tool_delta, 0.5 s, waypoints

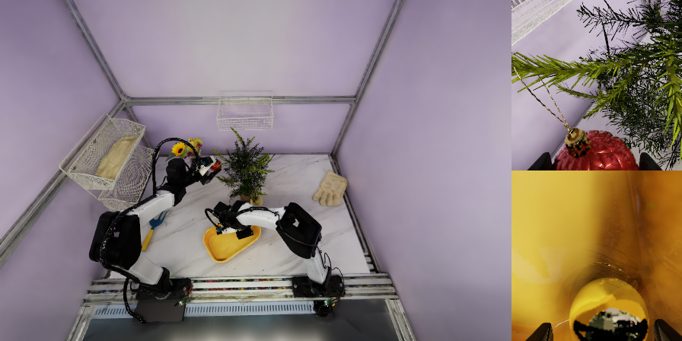R -48 847 374, 13 94 33, -28 -28 92, 67. L -184 653 574, 67 22 71, 58 45 -68, 56. Camera 899, 0 77 64, 100 0 0

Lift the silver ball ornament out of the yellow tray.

R502506513502497501499 L501492499501496515497
